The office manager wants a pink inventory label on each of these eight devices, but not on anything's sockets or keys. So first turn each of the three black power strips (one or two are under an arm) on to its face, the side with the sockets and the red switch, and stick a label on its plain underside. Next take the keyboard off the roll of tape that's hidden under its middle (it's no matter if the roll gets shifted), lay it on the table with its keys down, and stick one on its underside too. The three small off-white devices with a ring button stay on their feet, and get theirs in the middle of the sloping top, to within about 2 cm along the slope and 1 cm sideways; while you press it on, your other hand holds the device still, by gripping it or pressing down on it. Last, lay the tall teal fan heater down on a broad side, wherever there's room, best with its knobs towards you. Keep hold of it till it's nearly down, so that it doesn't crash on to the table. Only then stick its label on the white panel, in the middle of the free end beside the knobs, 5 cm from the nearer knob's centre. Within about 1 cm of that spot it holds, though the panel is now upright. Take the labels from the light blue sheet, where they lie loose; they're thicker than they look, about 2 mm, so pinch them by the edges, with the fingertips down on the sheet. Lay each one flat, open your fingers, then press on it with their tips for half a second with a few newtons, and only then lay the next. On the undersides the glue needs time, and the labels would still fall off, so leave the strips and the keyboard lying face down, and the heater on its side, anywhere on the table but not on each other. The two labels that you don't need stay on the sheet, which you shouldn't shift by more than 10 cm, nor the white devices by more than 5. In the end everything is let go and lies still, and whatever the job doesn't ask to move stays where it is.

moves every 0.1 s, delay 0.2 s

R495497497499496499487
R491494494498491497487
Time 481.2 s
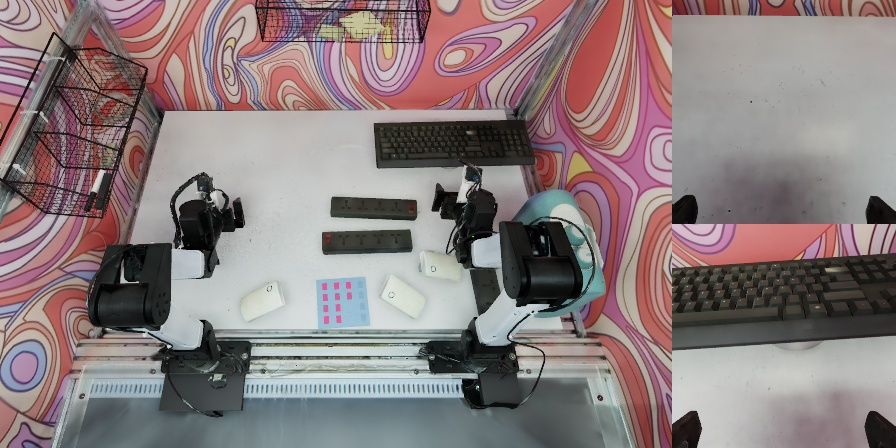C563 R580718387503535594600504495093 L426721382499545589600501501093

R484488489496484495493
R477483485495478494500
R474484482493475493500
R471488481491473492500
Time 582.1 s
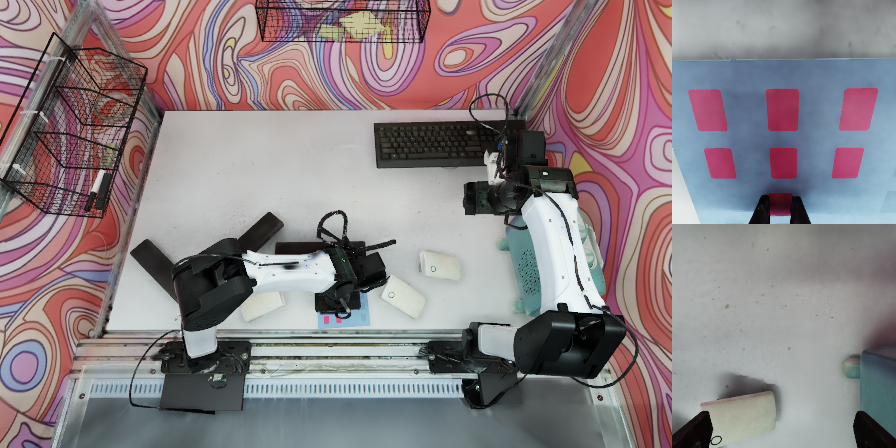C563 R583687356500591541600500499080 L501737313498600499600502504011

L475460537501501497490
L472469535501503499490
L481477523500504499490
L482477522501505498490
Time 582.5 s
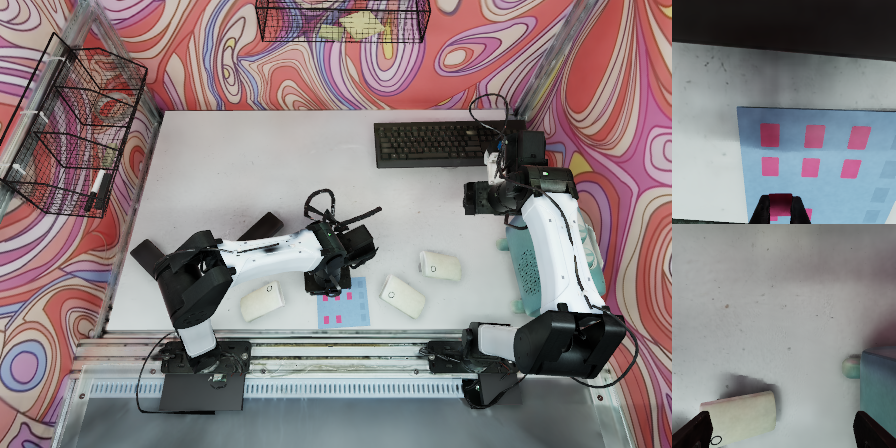C563 R583687356500591541600500499080 L494728323498600499600502508011

L479475525502505497490
L473473531502504496490
L479475525503503496490
L478478522503504497490
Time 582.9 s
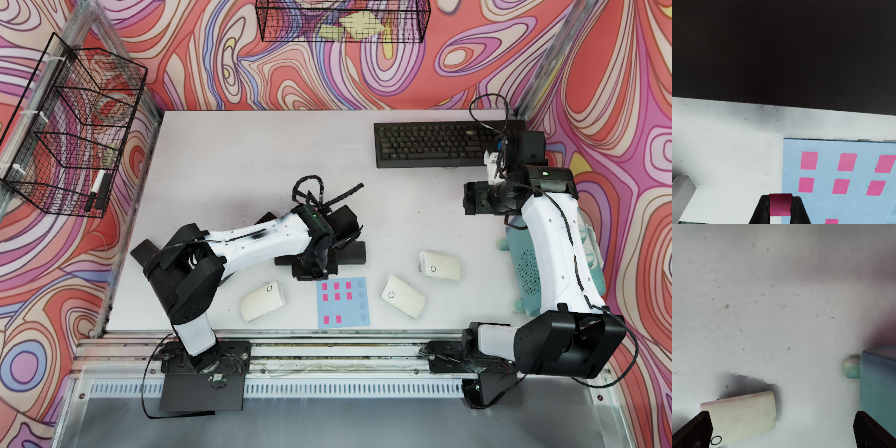C563 R583687356500591541600500499080 L487726330496600497600504508011

L476479523503505497490
L469480526502504497490
L474481522502503497490
L474484518503504497490
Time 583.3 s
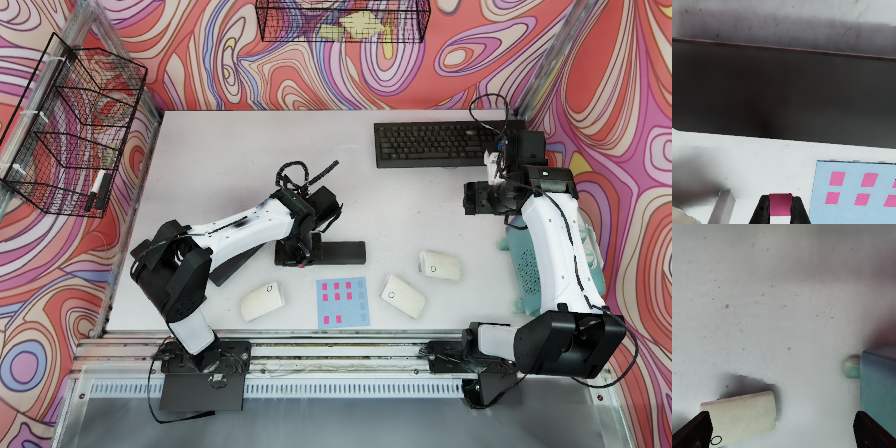C563 R583687356500591541600500499080 L479723338497600497600503508011

L472486517503505497490
L465488519503505497490
L471490515503504498490
L471493512502505498490
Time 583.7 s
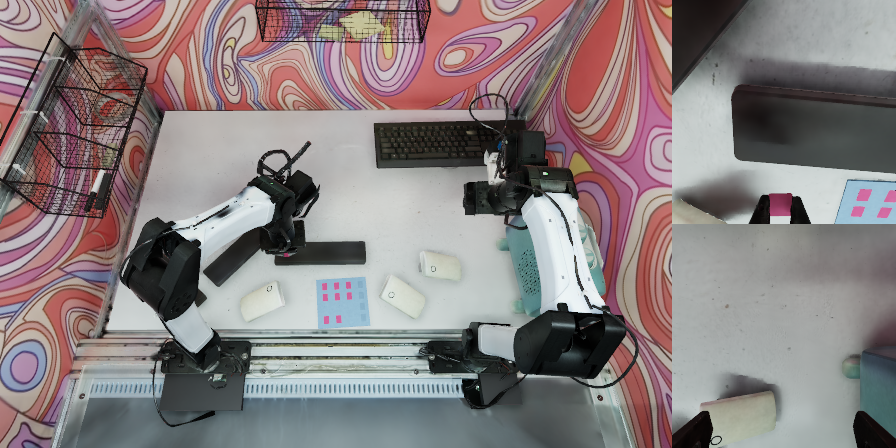C563 R583687356500591541600500499080 L469722344498600497600503509011

L468495511503505498490
L461496513503504497490
L470494512504503497490
L476495512505505497490
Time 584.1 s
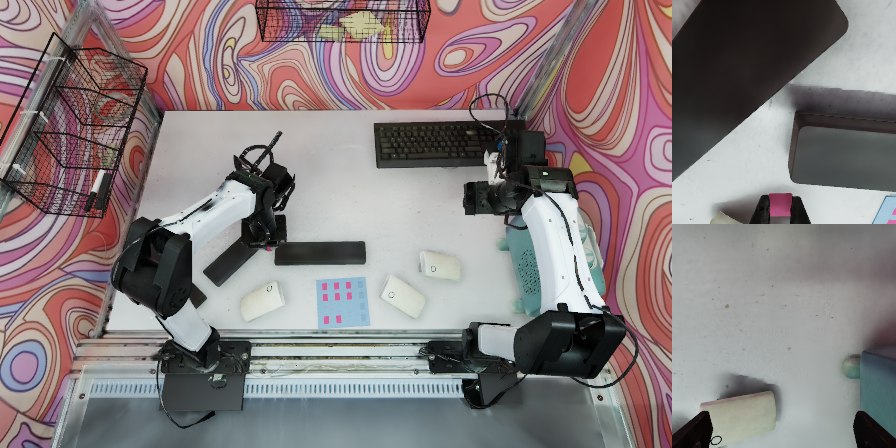C563 R583687356500591541600500499080 L458723348497600495599503510011

L479497511505505497490
L477498509505505497490
L478497510505503497490
L484495510506504497490
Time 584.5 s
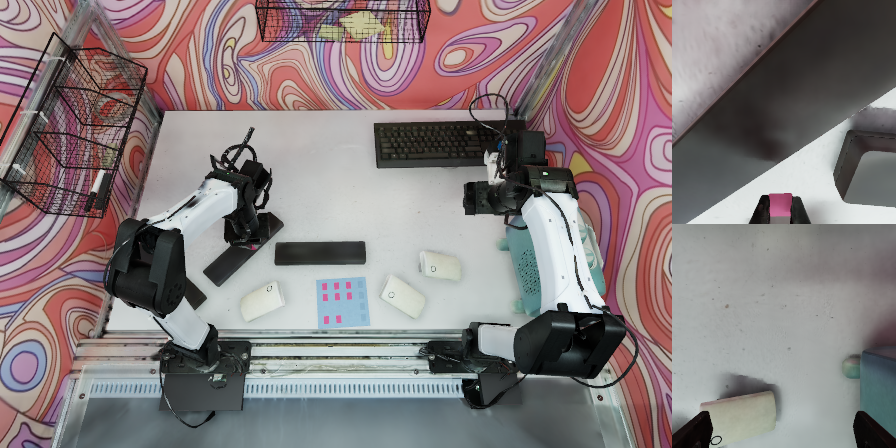C563 R583687356500591541600500499080 L448725350498600494600503510011

L491497509506504498490
L495498508506504498490
L496499507505503498490
L496499508505502498490
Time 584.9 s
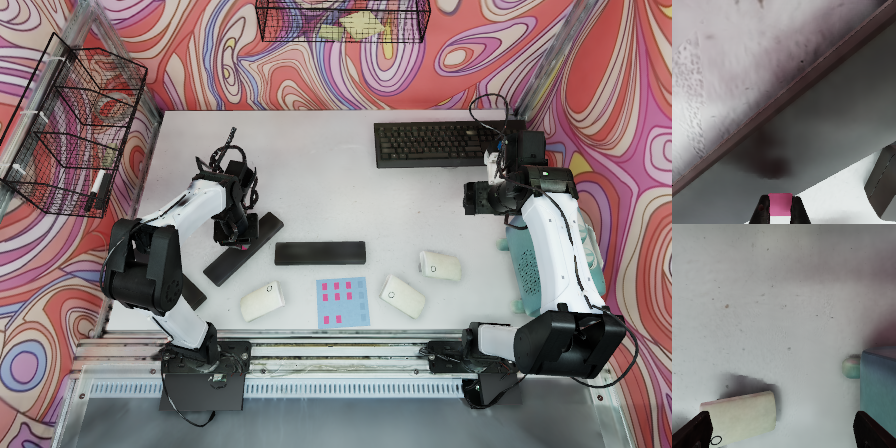C563 R583687356500591541600500499080 L443727351498600494600502509011

L496500508505501498490
L496501507505502498490
L497501507504502498490
L498498507504501498490
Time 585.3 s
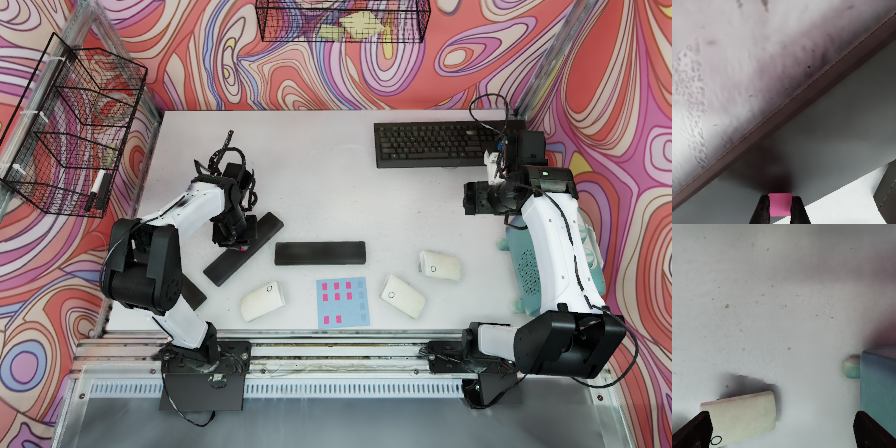C563 R583687356500591541600500499080 L442729351499600495600502508011

L499496507504501498490
L499496506503501498490
L499496505503501499490
L500496505503501499490
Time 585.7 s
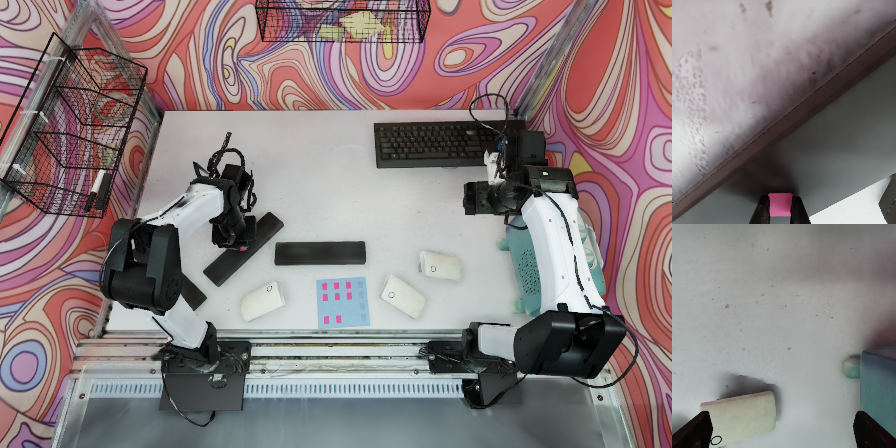C563 R583687356500591541600500499080 L441730351499600496600501508011

L500496505503501499490
L500496504503501499490
L500496503
L500496503
L500496502
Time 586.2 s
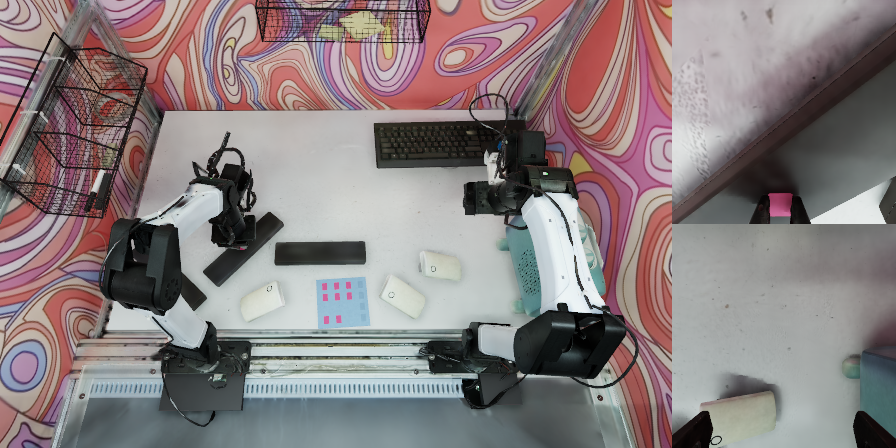C563 R583687356500591541600500499080 L441730352499600497600501507011

L501497501
L501498500
hold
hold
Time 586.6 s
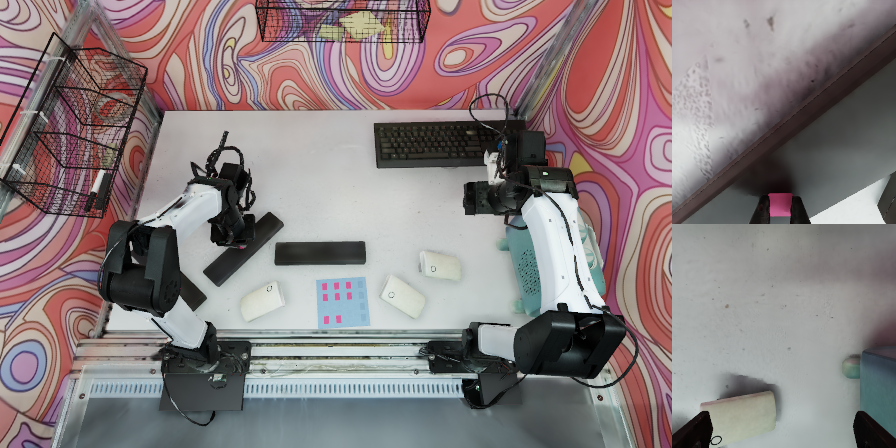C563 R583687356500591541600500499080 L441729353500600499600501507011

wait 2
L501503498
L501506497
L501506497
L501504500
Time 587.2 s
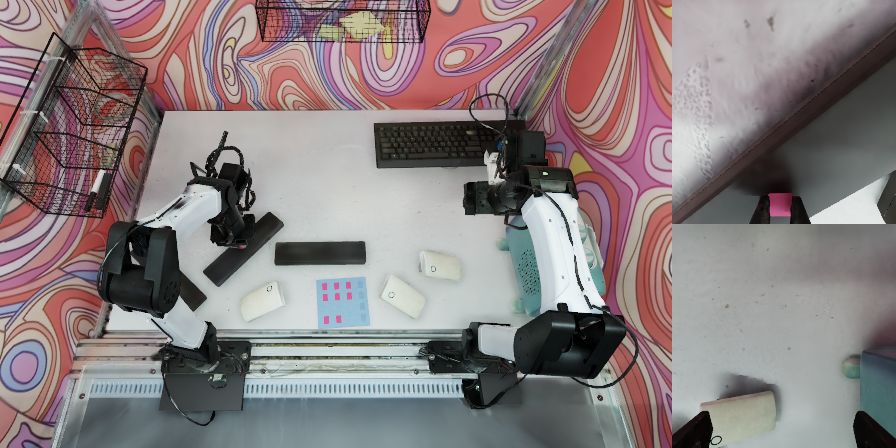C563 R583687356500591541600500499080 L441729352500600499600501507011

L501503502
L501503502
L501505500
L500500500
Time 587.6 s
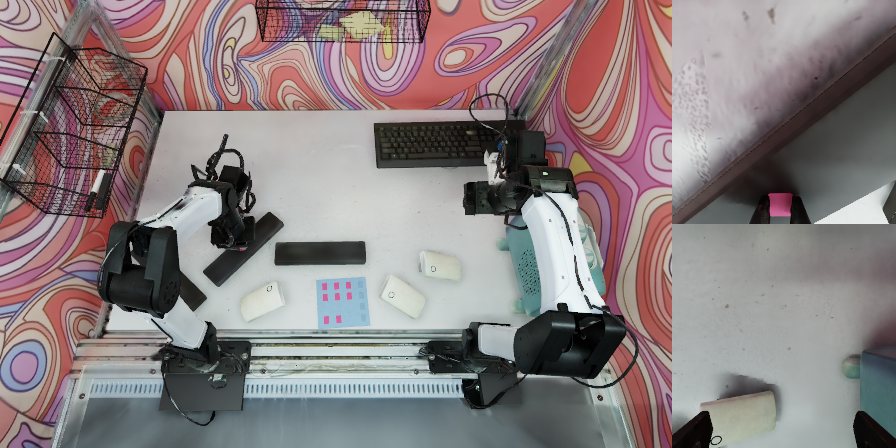C563 R583687356500591541600500499080 L440730352500600499600501507011

hold
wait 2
L500500501500500500514
L500500501500500500511
L501500501500500500509
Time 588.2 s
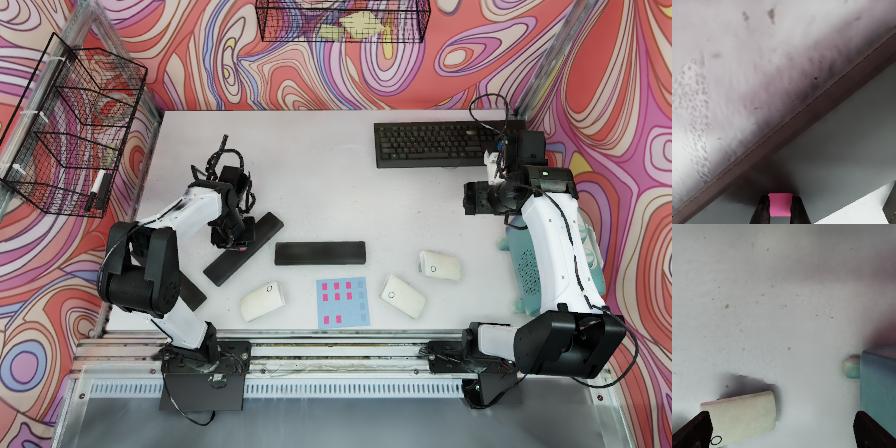C563 R583687356500591541600500499080 L440730352500600499600500507011

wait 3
L500495501
L500490501
L500490501
L501492501
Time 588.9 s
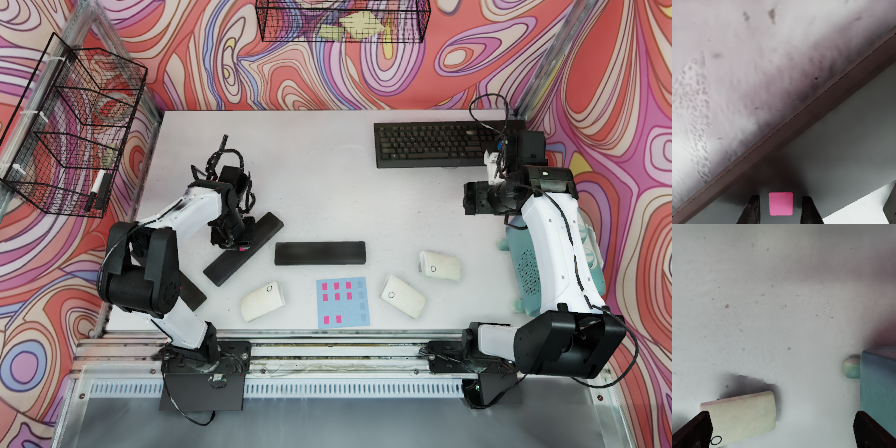C563 R583687356500591541600500499080 L440730352499600499600501507022

L500494500
L500495500
L500495500
L501495501
